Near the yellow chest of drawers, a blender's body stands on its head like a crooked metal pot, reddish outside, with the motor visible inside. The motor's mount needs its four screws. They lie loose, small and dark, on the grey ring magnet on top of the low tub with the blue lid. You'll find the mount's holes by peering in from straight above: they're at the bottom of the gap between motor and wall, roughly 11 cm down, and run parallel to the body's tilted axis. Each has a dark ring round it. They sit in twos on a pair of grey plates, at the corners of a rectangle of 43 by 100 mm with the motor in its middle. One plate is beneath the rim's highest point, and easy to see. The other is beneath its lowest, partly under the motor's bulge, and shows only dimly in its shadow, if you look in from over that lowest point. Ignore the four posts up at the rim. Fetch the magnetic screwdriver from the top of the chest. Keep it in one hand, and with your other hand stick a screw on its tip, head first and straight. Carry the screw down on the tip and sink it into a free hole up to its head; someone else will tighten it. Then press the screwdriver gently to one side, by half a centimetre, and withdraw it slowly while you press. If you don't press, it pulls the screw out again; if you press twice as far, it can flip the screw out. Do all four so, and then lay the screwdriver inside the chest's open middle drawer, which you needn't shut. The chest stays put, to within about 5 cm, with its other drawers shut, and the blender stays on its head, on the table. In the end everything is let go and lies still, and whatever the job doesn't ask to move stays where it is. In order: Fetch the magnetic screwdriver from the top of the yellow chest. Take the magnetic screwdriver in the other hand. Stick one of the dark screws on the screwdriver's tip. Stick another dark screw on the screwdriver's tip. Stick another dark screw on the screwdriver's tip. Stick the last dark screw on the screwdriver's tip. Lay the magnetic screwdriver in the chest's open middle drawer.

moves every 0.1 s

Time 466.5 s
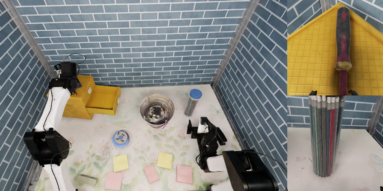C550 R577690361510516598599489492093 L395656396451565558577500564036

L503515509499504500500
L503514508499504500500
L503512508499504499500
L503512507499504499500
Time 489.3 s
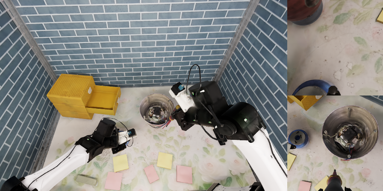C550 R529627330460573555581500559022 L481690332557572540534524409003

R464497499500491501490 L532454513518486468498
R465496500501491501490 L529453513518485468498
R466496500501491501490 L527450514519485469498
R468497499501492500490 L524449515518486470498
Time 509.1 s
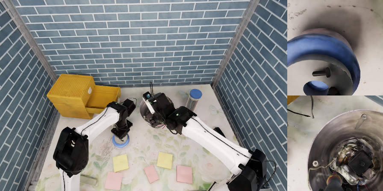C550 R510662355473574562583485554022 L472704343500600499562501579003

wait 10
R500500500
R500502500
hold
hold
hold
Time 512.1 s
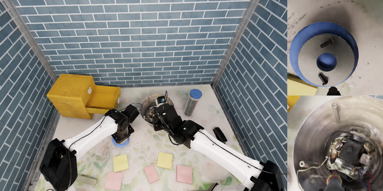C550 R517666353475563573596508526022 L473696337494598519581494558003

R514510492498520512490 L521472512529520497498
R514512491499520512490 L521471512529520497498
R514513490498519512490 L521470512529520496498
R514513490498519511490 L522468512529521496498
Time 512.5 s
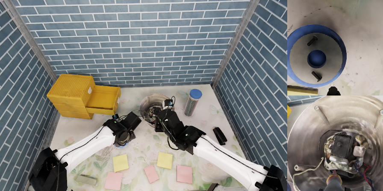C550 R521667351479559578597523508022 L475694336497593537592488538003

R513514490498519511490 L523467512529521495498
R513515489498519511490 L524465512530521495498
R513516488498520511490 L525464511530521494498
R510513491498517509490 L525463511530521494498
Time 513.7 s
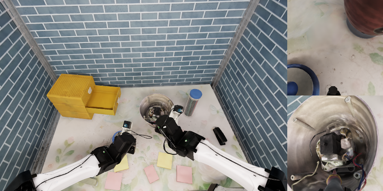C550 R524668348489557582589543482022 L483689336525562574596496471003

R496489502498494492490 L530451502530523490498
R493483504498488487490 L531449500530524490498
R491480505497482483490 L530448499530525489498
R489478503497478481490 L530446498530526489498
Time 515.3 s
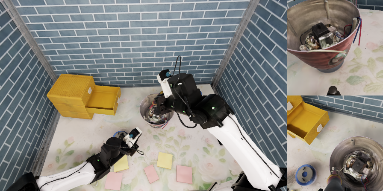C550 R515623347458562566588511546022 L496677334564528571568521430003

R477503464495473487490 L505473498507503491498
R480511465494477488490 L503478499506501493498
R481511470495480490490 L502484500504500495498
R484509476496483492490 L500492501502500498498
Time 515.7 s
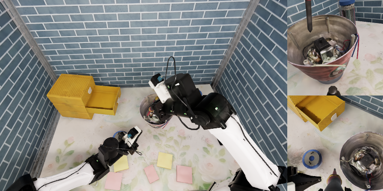C550 R510623338452567556578505562022 L497672334567520571568521430003

R485508479497485493490 L499498501
R486507481498487494490
R487506485498489495490
R488505487498490496490
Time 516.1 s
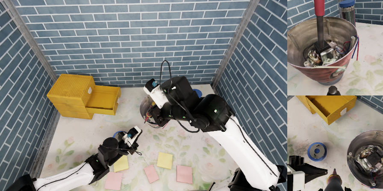C550 R507624333450570551572502569022 L497671334568519571568521430003

R489504489498491496490
R489504489498491497490
R489505488498491497490
R490505489498492497490
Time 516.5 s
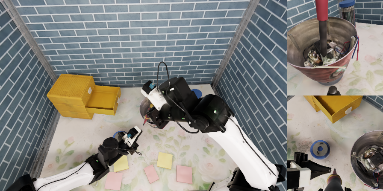C550 R506624330448571548569501573022 L497671334568519571568521430003

R492504491498493497490
R493504494498494498490
R494504496498495498490
R494504496498496498490
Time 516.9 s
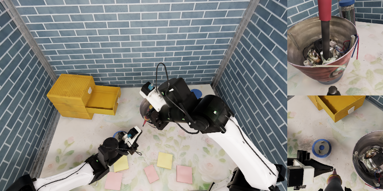C550 R505624329448571547567500574022 L497672334567520571568521430003

R494504497498496498490
R494504497498496498490
R495504497498496499490
R497503497499497499490
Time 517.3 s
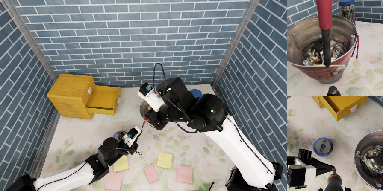C550 R504625329448572545565501576022 L497672334567520571568521430003

R499501498
hold
hold
hold
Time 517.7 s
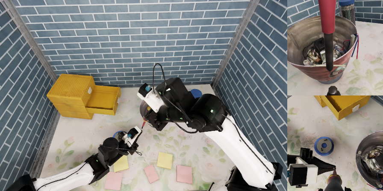C550 R504625328447573544564500577022 L497672334567520571568521430003

L501498500
L501496500
L501492500
L500489501
L501487500
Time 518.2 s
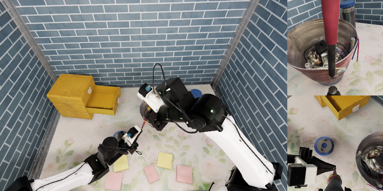C550 R504625328447573544564500577022 L497669334567519571568521430003

L501489500
L501492500
L502493499
L502493499
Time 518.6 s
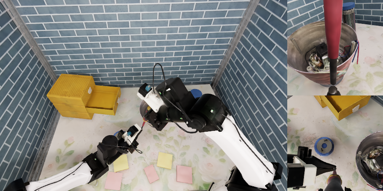C550 R504625328447573544564501577022 L497667334567520571568521430003

L502492498
L502492499
L502492499
L502492500
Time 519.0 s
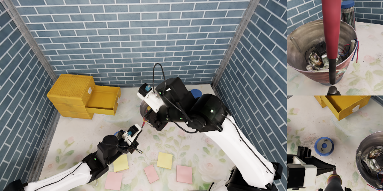C550 R504625328447573544564501577022 L497667334567522571568521429003

L502492500
L502492500
L502492500
L502493500
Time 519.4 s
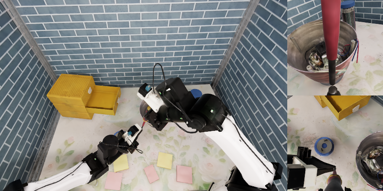C550 R504625328447572544564501577022 L497667334567522571568521430003

L502493500
L501493500
L501494500
L501494500
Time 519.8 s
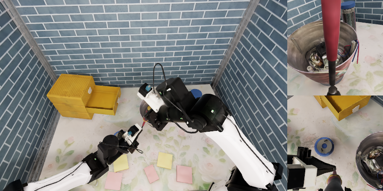C550 R504625328447572544564501577022 L497667334567522571568521430003

L501495500
L501495500
L501495500
L501497500
hold
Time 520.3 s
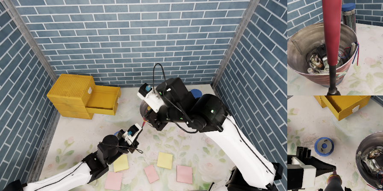C550 R504625328447572544564500577022 L497666334567521572568521430003

hold
L500499500501500499514
L500499500501500499514
L500499500500500499511
L499509500498500502500
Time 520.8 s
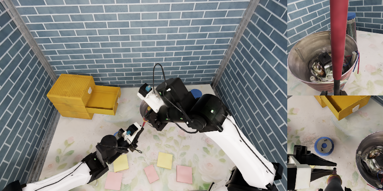C550 R504625328447573544564500577022 L498662334568515572569521431015

L499515500496500504500
L499515500496500504500
L499514500496500504500
L499514500497500504500
R501499501 L496512497497500503500
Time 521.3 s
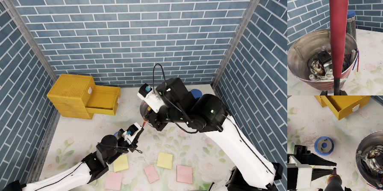C550 R504625328447573544564500577022 L497663334568516572569521431015

R501499502501501500490 L493509494498500503500
R504498505501503499490 L486507488497499503500
R506498508502504498490 L479504483497499503500
R509497513503507497490 L476506486493497504500
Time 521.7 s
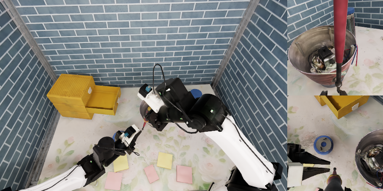C550 R504626329449574544565500576022 L494662330567518572568521430015

R512496517504509497490 L477512492488495507500
R516495522505511496490 L478524501482493511500
R519495525506513496490 L479527508478491513500
R520495527507514495490 L479524511477490513500
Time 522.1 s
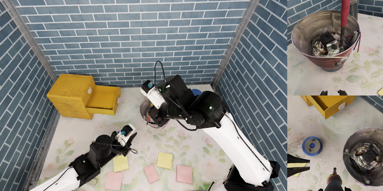C550 R508626334456574551571494570022 L489664330562533571570516431015

R520495527507514495490 L479526510476490513500
R520496527506514496490 L479531509474490514500
R520498526505513496490 L478533508473490515500
R519504521503512497490 L478531506473491514500
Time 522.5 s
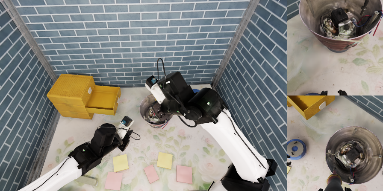C550 R514626341466574559578487561022 L484669335550555567576510436015

R517509517501510498490 L478530504474491514500
R512510513500508499490 L478529503474491513500
R509506509501506500490 L478528502474491514500
R505496506503504502490 L477527502474491513500
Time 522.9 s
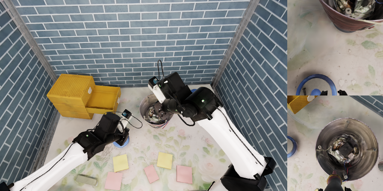C550 R517632345473577558581485557022 L478674339537574556581504441015

R504493504504503503490 L477526501474491513500
R504490504504503503490 L476526500474491513500
R504490503504503503490 L477526499474491514500
R503489502504503503490 L476525499474491514500
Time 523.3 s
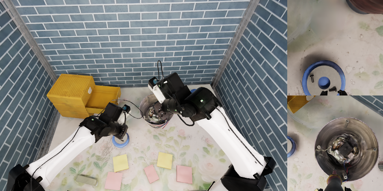C550 R517633345474577558581485557022 L473680343524588541585501448015

R503489502504503503490 L476525498474491514500
R503490502504502503490 L476523497474492513500
R503491501503502502490 L477521494476492513500
R502495501 L480518491479494511500
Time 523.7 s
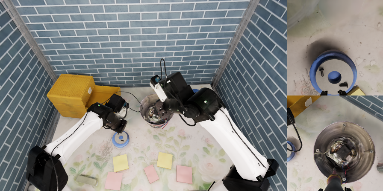C550 R518630345473574561583486555022 L468685346512597523589499455015

L482515489481494510500
L483513490484495508500
L484512492485495508500
L485512492485495508500
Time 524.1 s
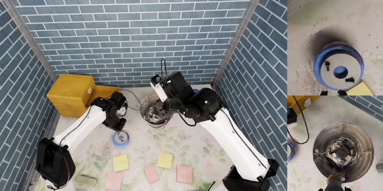C550 R518630345473574561583485554022 L466687346506599512591499459015

L488510492487496507500
L488510492488496506500
L487510491488496506500
L489508492490497505500
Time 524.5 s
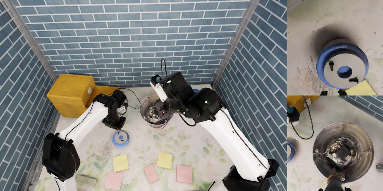C550 R518630345473574561583486554022 L464688347503600505592499461015

L491508492492498505500
R499501501 L492506490493499504500
R499502501 L493505491494499503500
R499502500 L494505492495499503500
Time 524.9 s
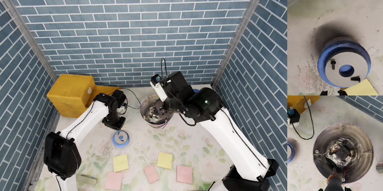C550 R518629346473574562583486554022 L463689347502600503592499462015

R500503500 L494505493495499503500
R500502499 L495505494495499503500
R500502499 L496504496497499502500
R500502499 L497502498
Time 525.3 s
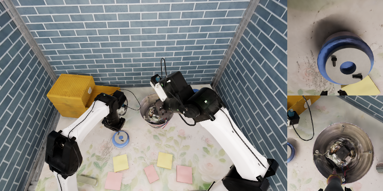C550 R518629346473574562583486554022 L462690345500600499593499462015

R500502499 L498500499
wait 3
R501504500 L499504499
R501506500 L500508499
R501512501 L501517500
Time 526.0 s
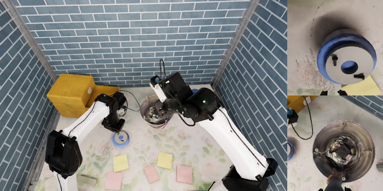C550 R518632346474576560583485554022 L462692344499600497593500463015

R501513502 L502523503
R502515502503500502490 L503525505
R503513503506501504490 L504524507503500498500
R503513504507501505490 L505519509504500498500
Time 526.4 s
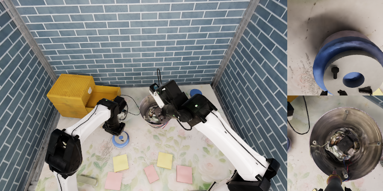C550 R519643345477579557582484554022 L461700343499600496593500463015

R502513507507501506490 L504516508503500499500
R501512510507501506490 L504512507
R500512511507501505490 L503511506
R498510511507501505490 L502509504
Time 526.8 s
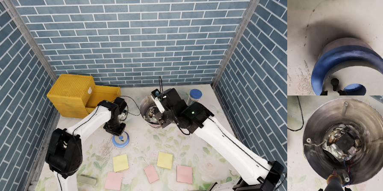C550 R520652347477577559584484552022 L462702344500600498593499463015

R498508509506500505490 L502508503
R499501507506500504490 L502506502
R500499507505500504490 L501506502
R500498506505500504490 L501506502
